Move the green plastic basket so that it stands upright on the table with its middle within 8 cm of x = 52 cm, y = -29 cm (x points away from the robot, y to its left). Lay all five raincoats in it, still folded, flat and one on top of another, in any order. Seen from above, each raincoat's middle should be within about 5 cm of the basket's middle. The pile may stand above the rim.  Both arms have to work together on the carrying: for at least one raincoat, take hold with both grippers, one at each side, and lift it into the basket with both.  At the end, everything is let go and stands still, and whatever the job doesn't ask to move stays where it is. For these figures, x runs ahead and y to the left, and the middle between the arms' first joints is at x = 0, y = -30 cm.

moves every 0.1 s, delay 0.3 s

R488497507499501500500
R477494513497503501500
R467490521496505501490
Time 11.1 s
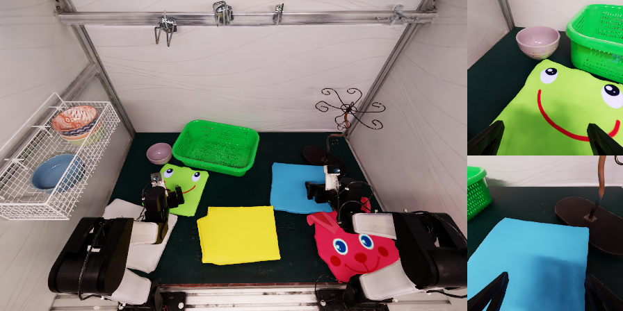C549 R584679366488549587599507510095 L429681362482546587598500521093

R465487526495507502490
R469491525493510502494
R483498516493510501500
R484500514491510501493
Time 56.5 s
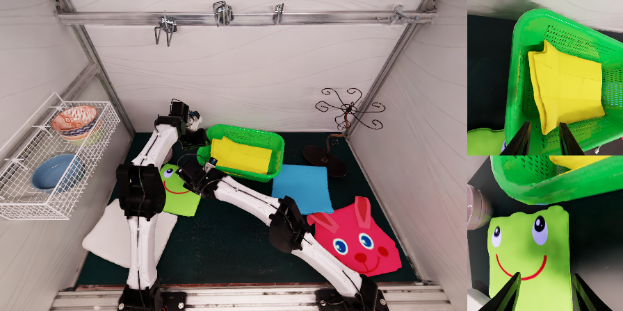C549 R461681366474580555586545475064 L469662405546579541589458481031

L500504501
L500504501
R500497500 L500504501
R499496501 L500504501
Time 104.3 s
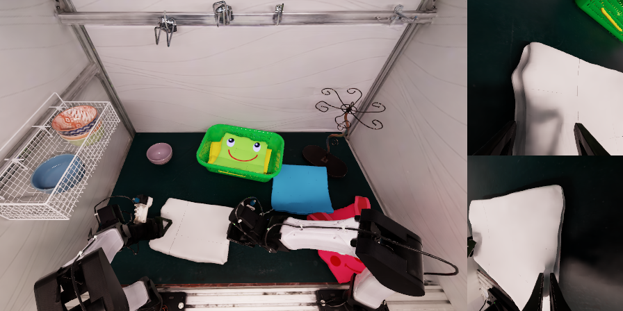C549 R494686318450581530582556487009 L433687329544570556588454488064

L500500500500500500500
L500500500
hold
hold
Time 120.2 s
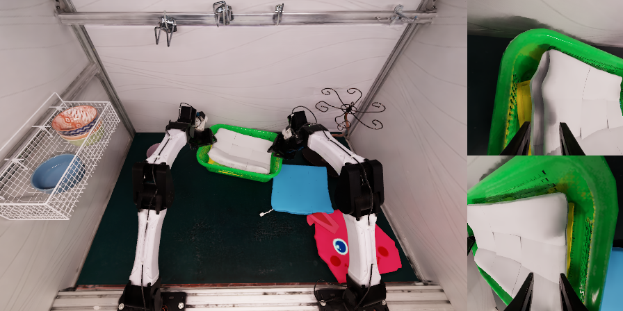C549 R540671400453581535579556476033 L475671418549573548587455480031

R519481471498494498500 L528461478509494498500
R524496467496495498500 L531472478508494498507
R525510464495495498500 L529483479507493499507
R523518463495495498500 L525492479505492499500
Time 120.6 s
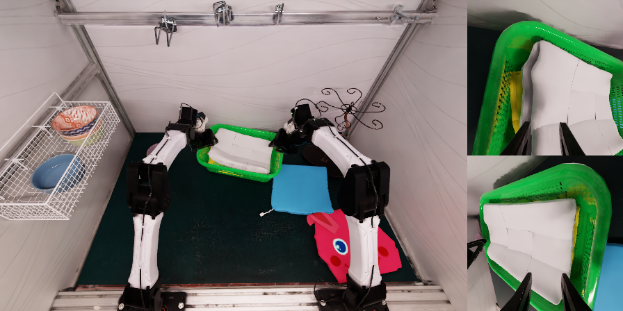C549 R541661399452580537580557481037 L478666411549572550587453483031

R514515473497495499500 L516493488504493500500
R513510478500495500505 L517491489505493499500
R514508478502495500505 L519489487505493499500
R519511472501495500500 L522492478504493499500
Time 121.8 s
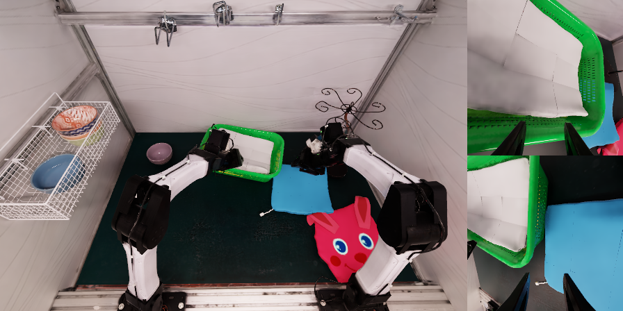C549 R562664374456583534585551485042 L504665383547571553586451490042

R513512476500496501500 L517495484503493499500
R512511478501495501500 L519494483504493498505
R512511477501494501500 L519495483504492498505
R516514471500495501500 L521497479503492498500
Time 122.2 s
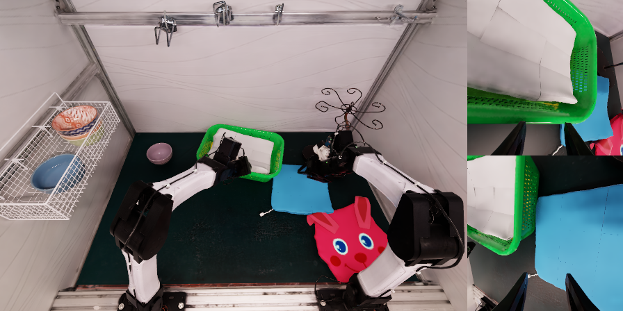C549 R567666367456583535586550488047 L511665374546570554586450492042

R512512476500496501500 L518495485503493499500
R511511476500495501505 L519495485503493498500
R511512476501494501505 L518496483503492498500
R514514471500494501500 L521498478503492498500
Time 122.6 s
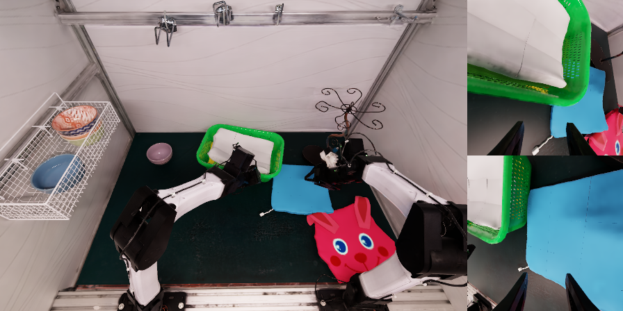C549 R573667360457583537587549491047 L519667365546570554586449494047

R510513476499495502500 L517497483503493499500
R509511476499495502500 L518496484503493498505
R509512473499495502500 L518497484502492498505
R513514468499495502500 L521500480502491498500
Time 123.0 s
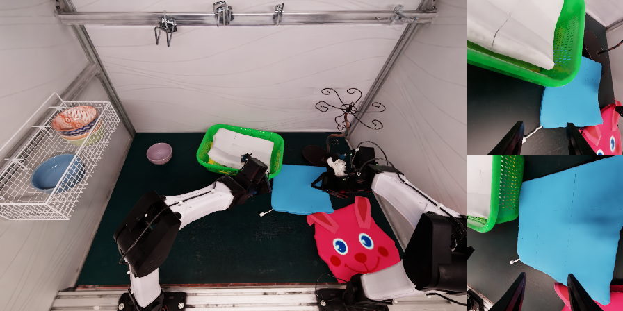C549 R580669353458582538588548494052 L528668355546571554585448496047

R508512473498495502500 L517501484502493499500
R506512473498494503500 L518503483502493499500
R506513471498494503500 L519506484501492500500
R509515466498495504500 L523509480501492500500
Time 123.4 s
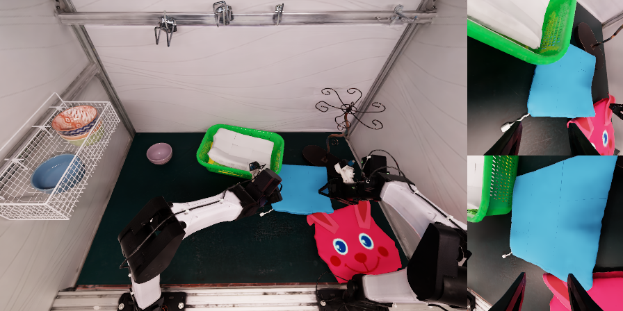C549 R585670348459582540589546496052 L534668348546570555584446499051

R506513471497495504500 L520509485501493501500
R504512472498494504507 L520510484500493501505
R504512471498494504507 L521509485500492501505
R507514466498494505500 L525510481500492500500
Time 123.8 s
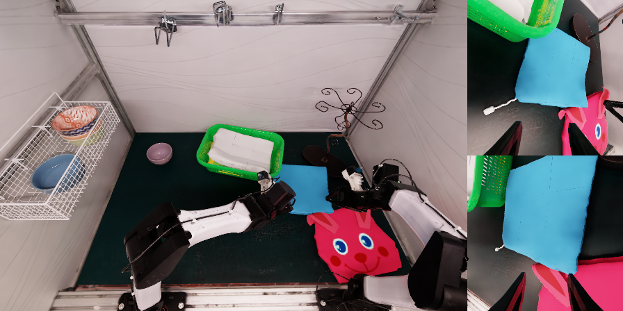C549 R590672342460582542589545498052 L541669339546569555583444501051

R503511472497495505500 L519511485501493501500
R501511472498494505500 L518513483500493502500
R501511471498494505500 L519513483500492502500
R503512466499494506500 L525512480501492501500
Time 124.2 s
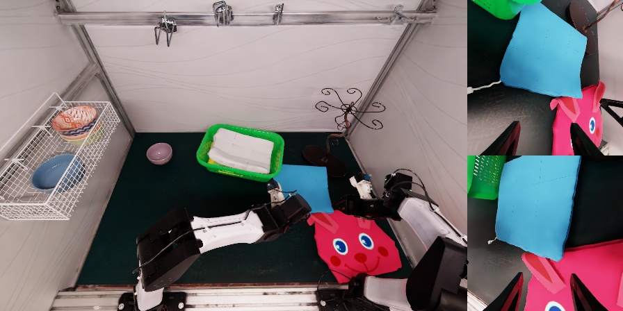C549 R596674335461581543590543500058 L549670331547569555581442504056

R500510472498495506500 L518511484501494502500
R498510472499494507500 L518513482501494503505
R498509472499494507500 L518514483500493503505
R500510470500494507500 L522514481501493502500
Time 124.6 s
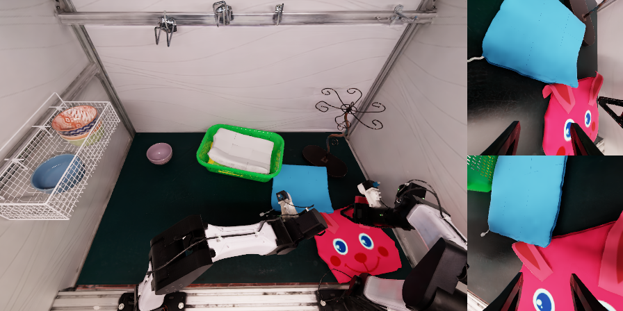C549 R602676328462582544591541502058 L559673321547569554580440506056

R497509474499495507500 L517515483501494503500
R493508477499494508506 L513515485501494503500
R491508479499494509506 L510513491502494503500
R490508480498495510500 L509512493502494503500
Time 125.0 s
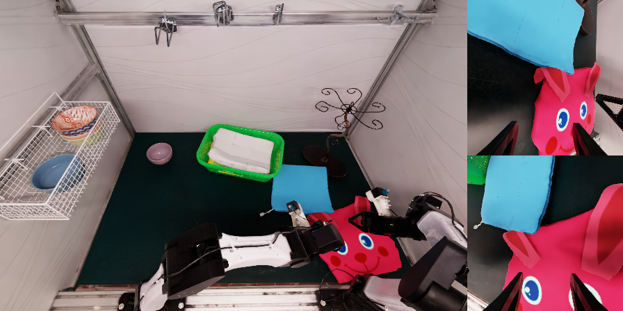C549 R608677322464581545592538505058 L566674313548570554579439509060

R489508481498496510500 L507512495502494503500
R487507484498496511500 L506512494502495504500
R486506486498497511500 L505512496503496504500
R485506487497498511500 L504511498503496504500
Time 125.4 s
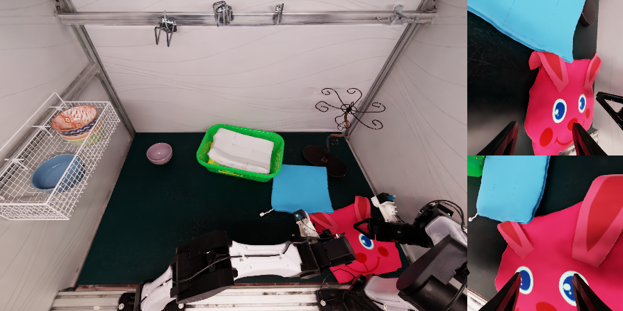C549 R610678319464581546593537508064 L570676309547570554578438512060

R485506488498498511500 L502511499503496504500
R485506488498498512500 L503511499503496504500
R486506488497499512500 L503511498503496504500
R484505489497499512500 L502511500503496504500
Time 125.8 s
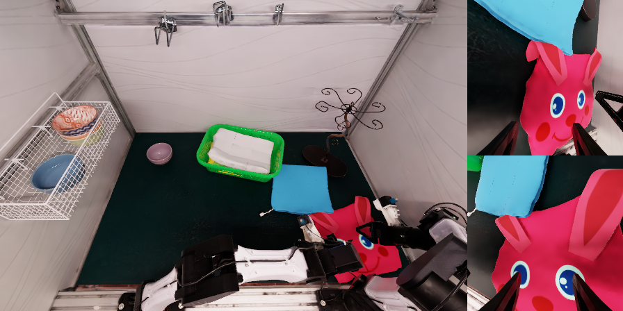C549 R611678317464581545593536510064 L573677306547570553577438513060

R483504491497499512500 L499511502503497505500
R482504493497499512500 L497510504504497505500
R482504493497499512500 L497509505504497504500
R482504493497500512500 L498509505504497504500
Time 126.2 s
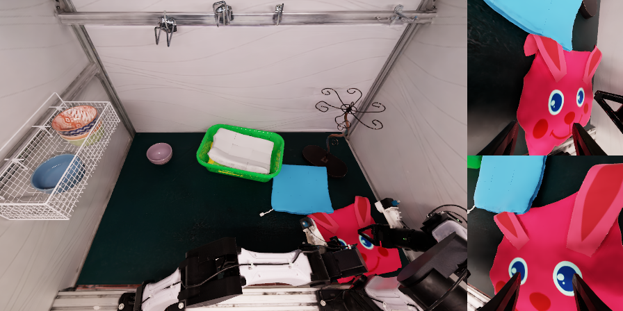C549 R612679315463581545593536511064 L574677304547571553577438514060

R483503493497500512500 L498509505504497504500
R484503494498500510500 L498508504503497504500
R489501496499500507500 L498505502502498503500
R493500498499500504500 L498501501
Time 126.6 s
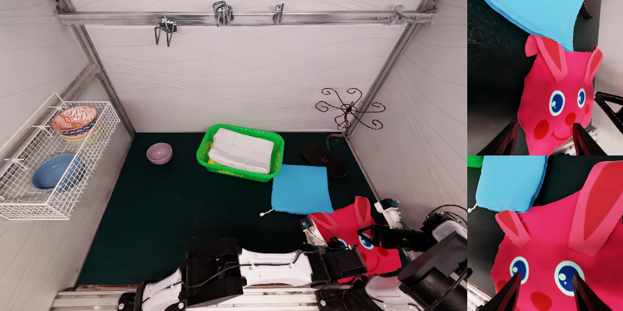C549 R611679315461581544592538511064 L574678305546570554578439514060

R497499500
hold
hold
hold
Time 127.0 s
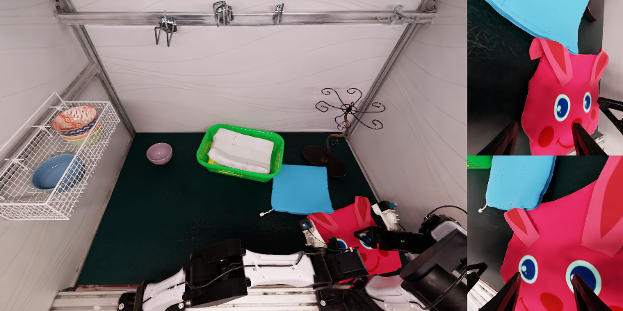C549 R608680313455578543589545511064 L573680305542571557579441514060

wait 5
R502500500
R502500500
hold
L502502501500499500500
L503504502500497500500
L503508502500495500500
L501513503500494501500
L497518502500496503500
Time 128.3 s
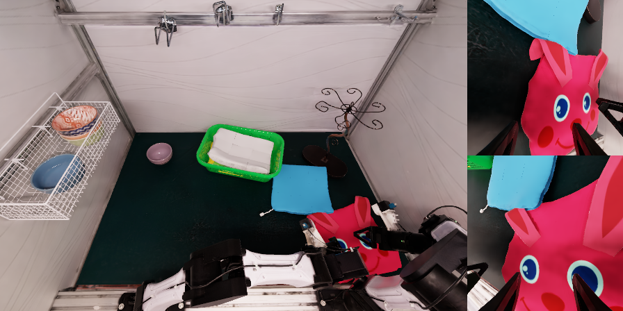C549 R608680313455578543588546510064 L574679305543570557579440515060

L496518501500497503500
L496516501501498503500
L496515502501498502500
L496517501
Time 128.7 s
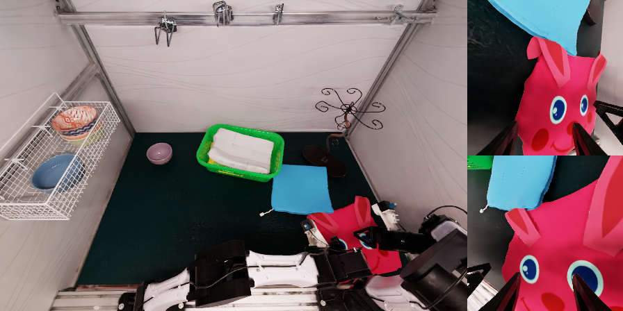C549 R608680313455578543588546510064 L575680306541570558577439518060

L497518501
L497520501
L496521501
L495522501501499503500
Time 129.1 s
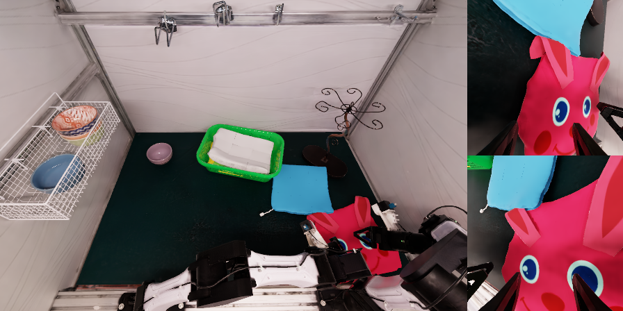C549 R608680313455578543588546510064 L575681306541570559577439519060

L494523500501499503500
L494524500501499503500
L494523500501499503500
L495523501
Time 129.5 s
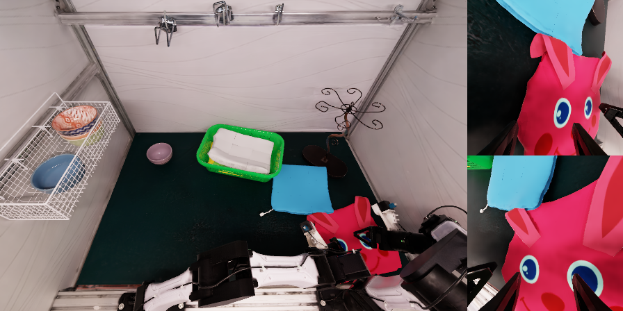C549 R608680313455578543588546510064 L576683306541570559577439519060

L495523501
L494523501
L494523501
L494523501
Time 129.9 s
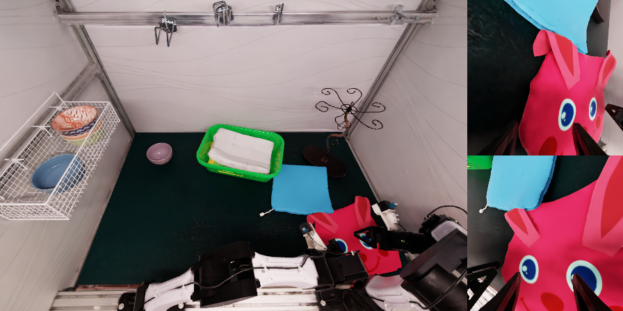C549 R608680313455578543589545510064 L576686306541570559577439519060

L494523501
L494524501
L494522501
L494519501
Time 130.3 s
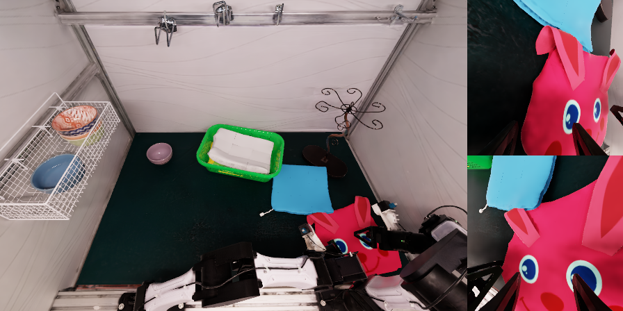C549 R608680313455578543589545510064 L576688306541570559577439519060

L493517501
L493515501
L493515501
L493514500
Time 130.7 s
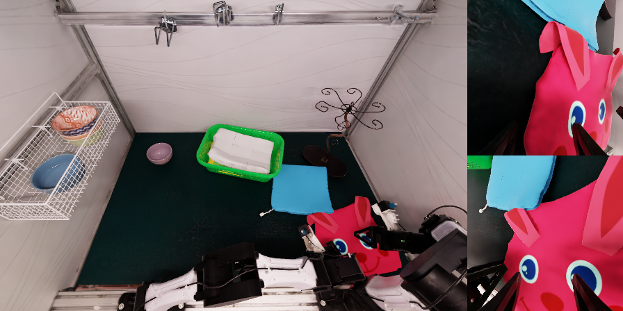C549 R608680313455578543589545510064 L576691306541570559577439519060

L493514500499500503500
L494514500499501504500
L500500500500500500500
hold
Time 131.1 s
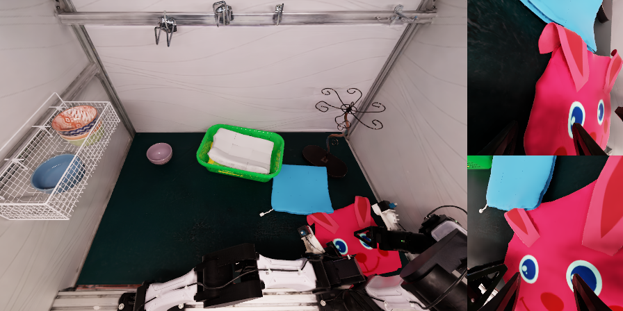C549 R608680313455578543589545510064 L576691306541568561576438519060

hold
hold
L501503501498501502460
L502505502497501505460
L502507502497501504460
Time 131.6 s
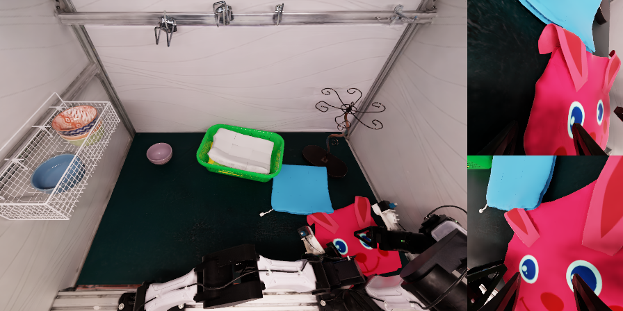C549 R608680313455578543589545510064 L576691306541567562576437518060

L504504502497501502476
L500509501497502502477
L499510501497502503478
L499510501497502503478
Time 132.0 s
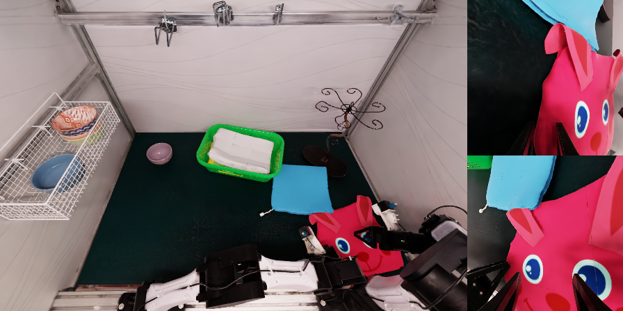C549 R608680313455578543589545510064 L577692306540568562577438519023

L499510501497502503490
L499510501497502503490
L499510501497502503490
L498509501498501503490
L498508501498501503490
L497508500498501503490
L496507499498501503490
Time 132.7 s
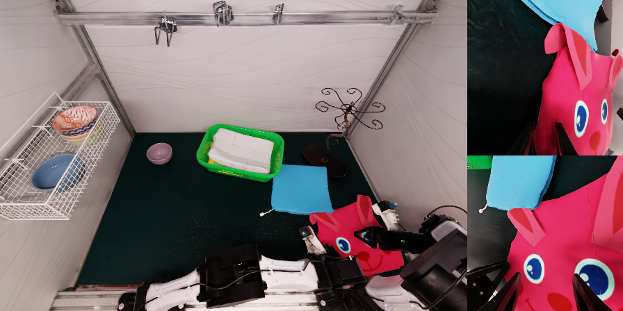C549 R608680313455578543589545510064 L577692306540568561576438519022

L496507499499501504490
L495507498499501504490
L495507498499501504490
L495507498499501504490
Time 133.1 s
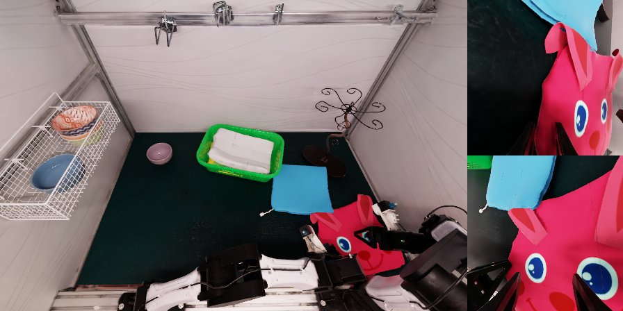C549 R608680313455578543589545510064 L578692307541568561576437519022

L495507498499501504490
L487500497499502504490
L480493497499502504490
L467486495499503504490
R500501500 L455480494500503505490
R500501501 L458479493500503505490
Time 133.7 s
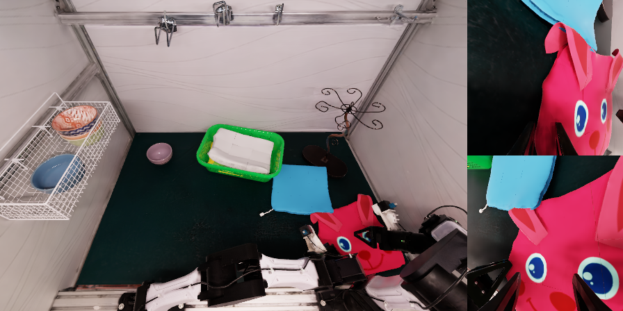C549 R608680313455578543589545510064 L578692307542568561575437519022

L458480494501502504490
L461483496501502503490
L461482496
L472482498
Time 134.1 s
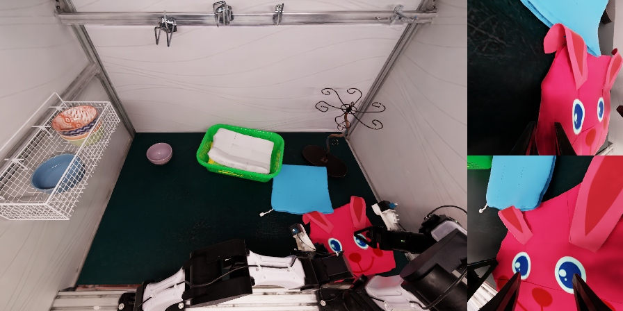C549 R608680313455578543589545510064 L568690306542570557577439518019

R499500500 L477483498502501500490
L479483499503501499490
L478483499503500499490
L480483499
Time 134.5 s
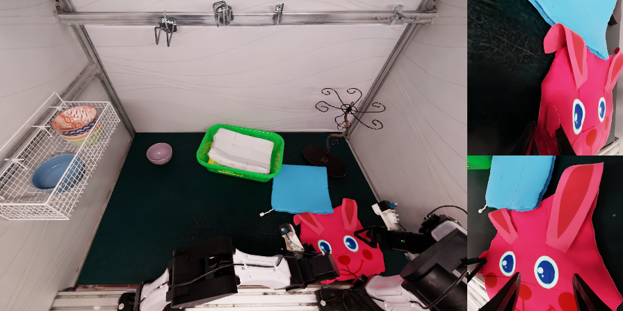C549 R608680313455578543589545510064 L559689305542572556579441516019

L483483499503499499490
R499500500 L484483500503499499490
L483483500503499499490
L484483500503499499490
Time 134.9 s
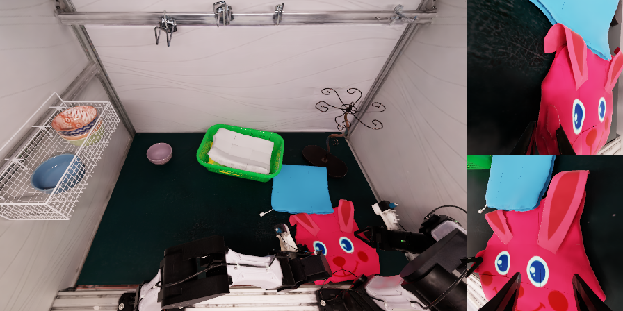C549 R608680313455578543589545510064 L554689304543572555579441515019

L484483500503499499490
L488483501503499499490
L490483501503499499490
L492483501503499498490
